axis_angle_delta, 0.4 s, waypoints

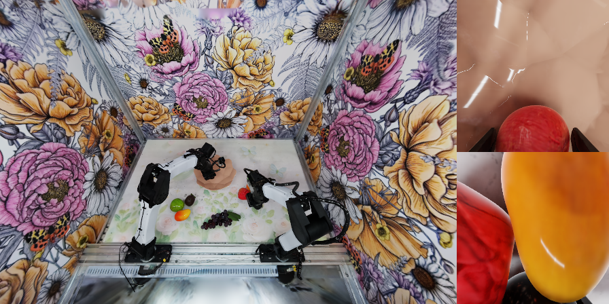R 246 -207 18, 15 4 -99, 29 -96 0, 57. L 418 49 43, 22 -20 -95, -90 -43 -12, 71. Camera -131 -58 889, 65 0 -76, 0 -100 0

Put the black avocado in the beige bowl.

right position: -1.5 -1.8 7.2; rotation: -0.10 0.21 0.97 0.4; gripper: 1.7
left position: -7.4 6.1 6.4; rotation: 0.24 0.18 -0.95 15.7; gripper: 7.1
